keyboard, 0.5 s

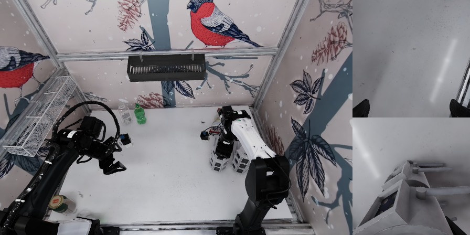R 197 745 426, -6 100 2, 34 1 94, 78. L -252 664 346, 46 87 16, 38 -3 -92, 94. Camera 895, -2 76 65, 100 3 0

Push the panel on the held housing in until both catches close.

R> a1 f12 s1 x12
